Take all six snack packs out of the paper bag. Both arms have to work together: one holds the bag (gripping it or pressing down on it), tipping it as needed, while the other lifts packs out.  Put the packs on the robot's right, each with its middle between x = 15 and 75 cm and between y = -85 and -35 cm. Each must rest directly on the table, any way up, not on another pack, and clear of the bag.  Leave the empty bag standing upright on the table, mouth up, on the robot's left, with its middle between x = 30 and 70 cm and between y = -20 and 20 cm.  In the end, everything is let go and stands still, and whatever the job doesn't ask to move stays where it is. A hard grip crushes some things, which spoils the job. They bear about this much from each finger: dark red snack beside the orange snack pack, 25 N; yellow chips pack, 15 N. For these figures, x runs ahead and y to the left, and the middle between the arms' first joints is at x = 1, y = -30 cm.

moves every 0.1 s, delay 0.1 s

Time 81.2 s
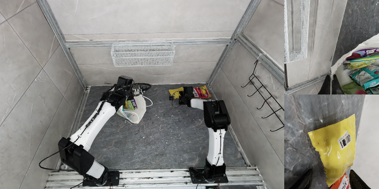C550 R576725427498567574497426567062 L474650387503562579521577439003

R473463455496500515500
R468457450497501518500
R464454444496501521500
R462453442496501522500
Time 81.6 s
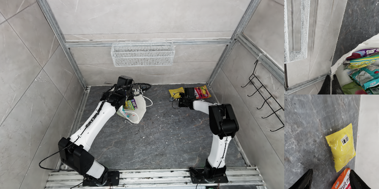C550 R569715414489569571506429570062 L474650387503562579521577439003

R463456441495502523500
R465460439494502523500
R465463438493502523500
R466464437492502523500
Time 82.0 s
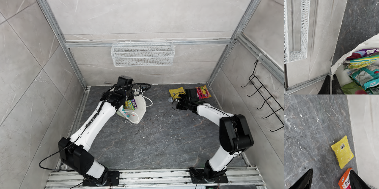C550 R557699396474567570522434572062 L474650387503562579521577439003

R465465438492502524500
R464466438491502525500
R467472444491502523500
R471478450491502521500
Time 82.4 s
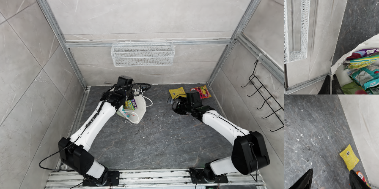C550 R547687381461563568534442574062 L474650387503562579521577439003

R475483455491503519500
R484492466492503514500
R483489467493503514500
R482486466494502515500
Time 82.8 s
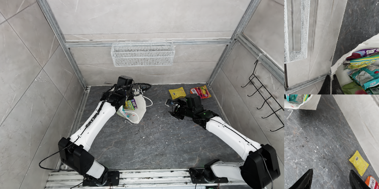C550 R539680370452559565544452576062 L474650387503562579521577439003

R478482461495502517500
R485485469496502513500
R485485470496503514500
R484486470495503514500
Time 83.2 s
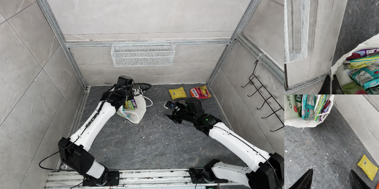C550 R532674361444554562549461578062 L474650387503562579521577439003

R480483464495503516500
R488485474496504513500
R487485477496505513500
R483486478496506514500
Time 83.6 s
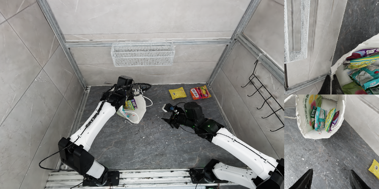C550 R525669351436550559552471580062 L474650387503562579521577439003

R479486476497505514500
R474488487498505513500
R470492501500506511500
R473496508500506509500
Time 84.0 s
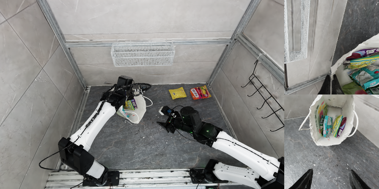C550 R517666344432546557554481582062 L474650387503562579521577439003

R473498513501506507500
R477492516503505507500
R478488516505504507500
R480487514505504507500
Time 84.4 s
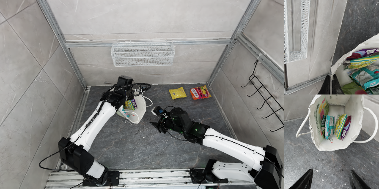C550 R508671346433548556556484581062 L474650387503562579521577439003

R484486511505503506500
R487485509504503506500
R490486508504503505500
R491487507504502505500
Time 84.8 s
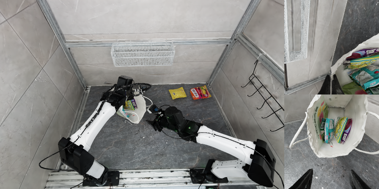C550 R503672349433546558558484580062 L474650387503562579521577439003

R491489506503502505500
R491489506503502504500
R490489505503502504500
R492488504503502505500
